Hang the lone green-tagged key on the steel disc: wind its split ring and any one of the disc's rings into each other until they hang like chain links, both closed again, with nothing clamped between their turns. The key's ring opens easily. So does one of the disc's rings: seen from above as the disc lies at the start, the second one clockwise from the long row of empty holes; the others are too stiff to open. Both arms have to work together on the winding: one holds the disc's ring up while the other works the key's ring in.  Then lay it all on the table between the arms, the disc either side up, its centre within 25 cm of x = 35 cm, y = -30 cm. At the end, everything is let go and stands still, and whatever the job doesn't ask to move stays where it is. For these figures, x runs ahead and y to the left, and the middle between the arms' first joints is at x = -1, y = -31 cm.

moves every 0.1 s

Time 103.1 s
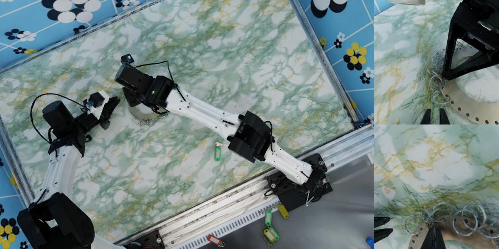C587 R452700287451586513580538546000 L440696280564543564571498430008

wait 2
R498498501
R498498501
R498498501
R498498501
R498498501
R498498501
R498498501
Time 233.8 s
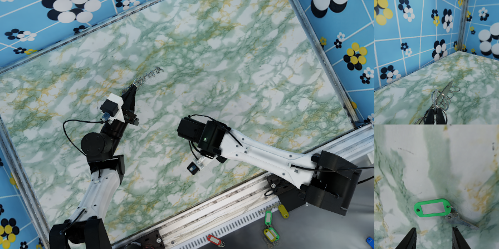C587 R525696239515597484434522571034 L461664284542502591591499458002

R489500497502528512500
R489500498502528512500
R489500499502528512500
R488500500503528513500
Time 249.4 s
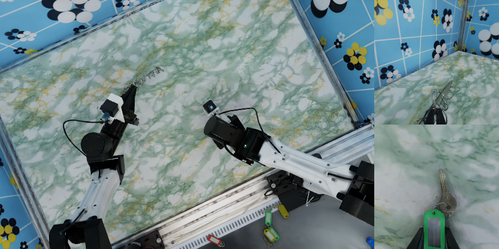C587 R525703259479594528580499560019 L461664284542502591591499458002

R498496503503502504500
R498497502503502503500
R499497502503501503500
R499497501503501503500
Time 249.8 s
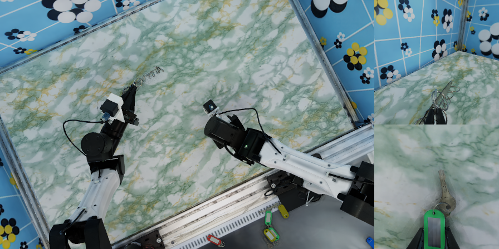C587 R525702259478593530580500560019 L461664284542502591591499458002

R500498501
hold
hold
hold
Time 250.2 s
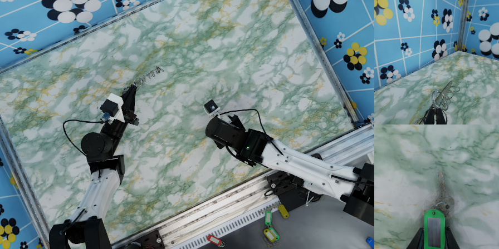C587 R524702260476592532581500559019 L461664284542502591591499458002

hold
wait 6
R501496501497500498500
R501493503495500496500
R502488504492500494500
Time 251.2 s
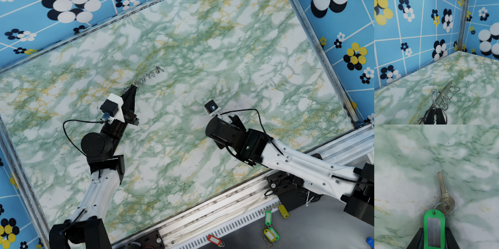C587 R525701260478593531581499559019 L461664284542502591591499458002

R500485506491499495500
R502490504490499494500
R505497499490498493500
R505502496491497493500
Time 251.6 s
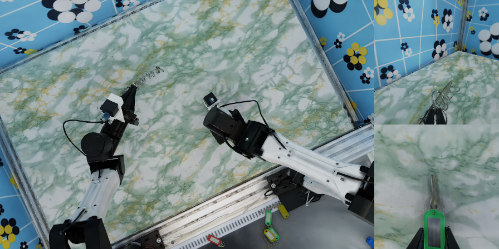C587 R525697262482595526582500558019 L461664284542502591591499458002

R503502496494497495500
R501501497495498497500
R499501499497498498500
R497500500497498499500
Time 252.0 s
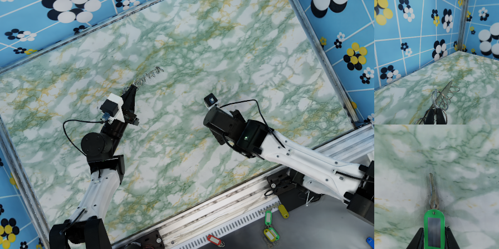C587 R526697261485596523581499558019 L461664284542502591591499458002

R497500500497498500500
R497499500
R499500500
hold
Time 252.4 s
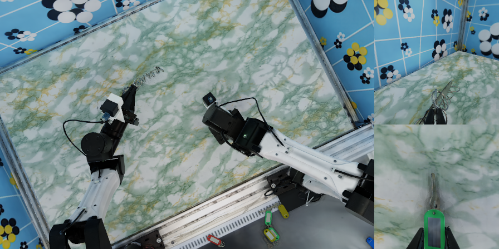C587 R526697261484597521580500560019 L461664284542502591591499458002

hold
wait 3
R499502501502501500500
R498504501502501501500
R498505501503501502500
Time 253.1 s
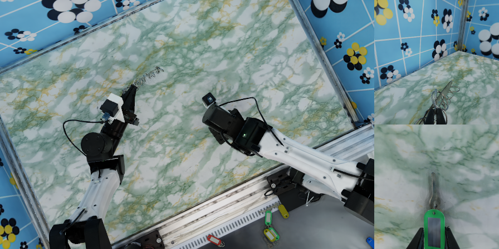C587 R525697261484597521580501560019 L461664284542502591591499458002

R498507502504501502500
R500507501503501501500
R503507500
R503506499
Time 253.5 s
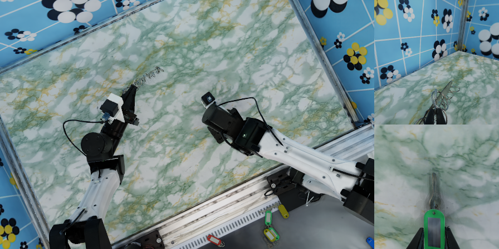C587 R524697262481596522580502560019 L461664284542502591591499458002

R504506499
R505507498
R505507498
R504505498
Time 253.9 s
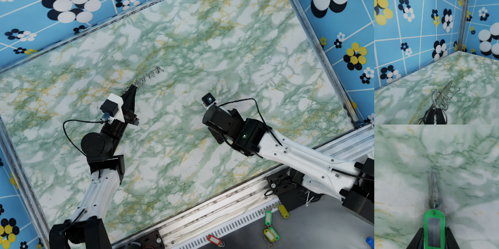C587 R525699262482596523580501560019 L461664284542502591591499458002

R502502500
hold
hold
hold
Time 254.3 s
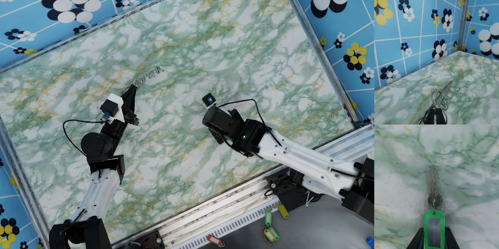C587 R525699262483596524580500559019 L461664284542502591591499458002

hold
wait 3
R501502500502500501500
R502504500503500503500
R501505500505500504500
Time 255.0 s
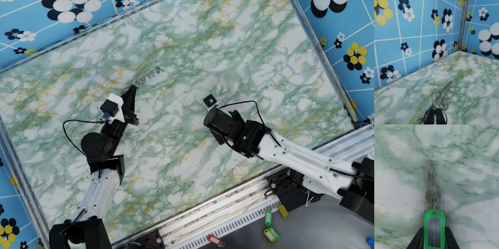C587 R527702261484596524581499559019 L461664284542502591591499458002

R498502502506500505500
R494495505506500506500
R494494505504500505500
R495494504503500504500
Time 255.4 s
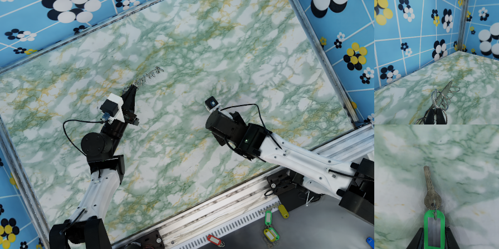C587 R527703261481594527581499559019 L461664284542502591591499458002

R496494503502500503500
R496493503502500503500
R497493503502500503500
R497494503502500503500
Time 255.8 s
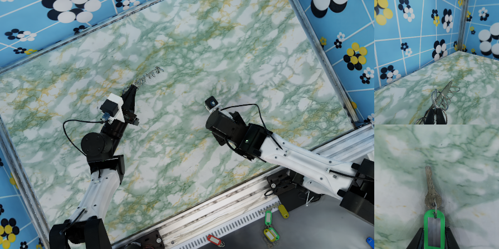C587 R526702261480594528581500559019 L461664284542502591591499458002

R498495502
R499498501
hold
hold
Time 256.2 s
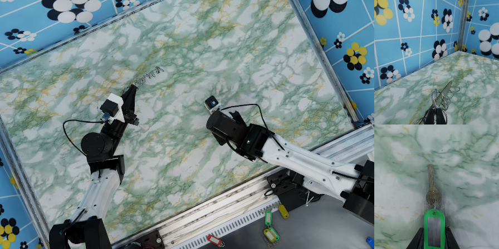C587 R526701262478593529581500559019 L461664284542502591591499458002

hold
hold
R500502500
R499503501501500501500
R499504501502500501500
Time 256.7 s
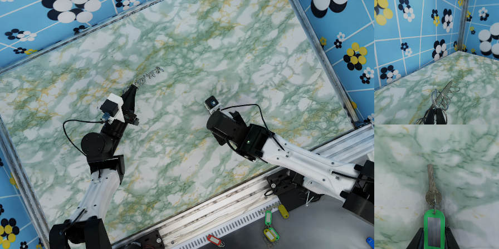C587 R526702262478593529581500559019 L461664284542502591591499458002

R499505501503500502500
R498503501502500501514
R497501501
R496499501501500501496
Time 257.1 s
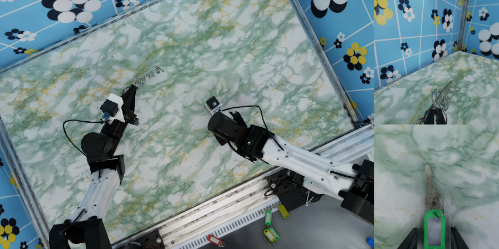C587 R526703262478592531581500559029 L461664284542502591591499458002

R496499501501499501490
R497499500501499501494
R498500500
hold
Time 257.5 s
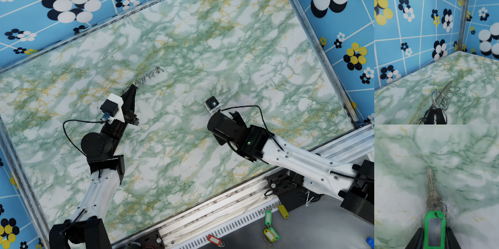C587 R525702262477592532581500559021 L461664284542502591591499458002

hold
R500501499500500499506
R500501499499500499506
hold
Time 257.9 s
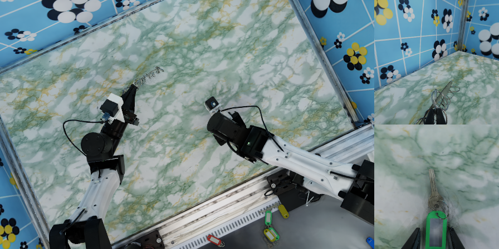C587 R525702262476592532580500559026 L461664284542502591591499458002

hold
hold
hold
hold
hold
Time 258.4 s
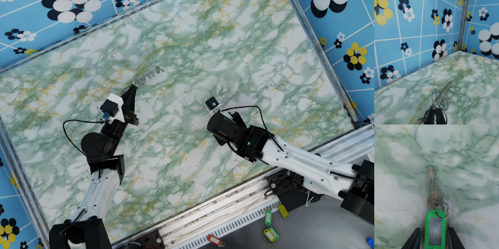C587 R526703262477592532580500559026 L461664284542502591591499458002

hold
hold
R498499501
R498499501
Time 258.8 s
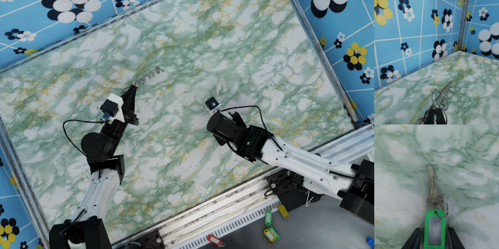C587 R526703262477592531580500559026 L461664284542502591591499458002

R498499500
hold
hold
R499494500
R499488500
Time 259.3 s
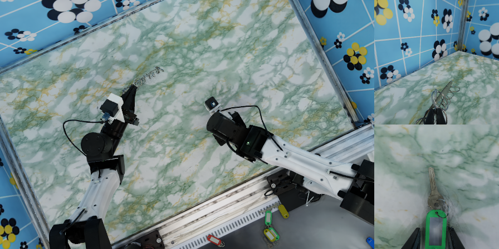C587 R525702262477592531580500559026 L461664284542502591591499458002

R500487502494499505500
R501488505488497509500
R503489506483496513494
R499489504481493515494
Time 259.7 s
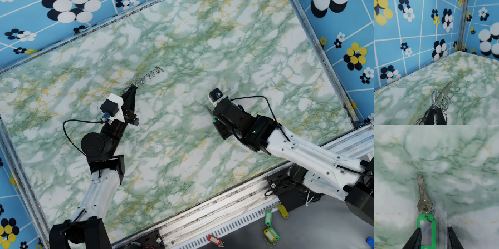C587 R527700266472594521582512556023 L461664284542502591591499458002

R495489500481491517491
R493491498480490517494
R493495496480489517493
R494499495479489515500
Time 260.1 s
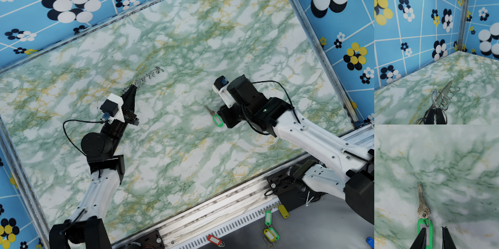C587 R527699269457590503576534555013 L461664284542502591591499458002

R494499492484490513500
R494498493484491513500
R494497494484491514500
R495497496485492512500
